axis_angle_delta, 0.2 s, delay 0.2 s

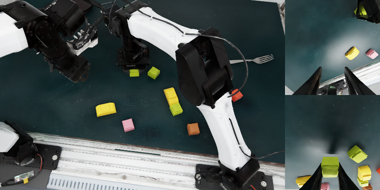R 314 19 44, -1 -2 -100, 16 -99 2, 31. L 230 175 134, 16 -9 -98, -49 -87 0, 54. Camera -106 -56 700, 45 5 -89, 12 -99 1

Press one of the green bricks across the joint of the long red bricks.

right position: 0.2 -2.2 7.3; rotation: 0.69 -0.66 -0.28 8.0; gripper: 0.0
left position: 0.0 0.0 0.0; rotation: 0.68 0.71 -0.16 0.1; gripper: 5.4
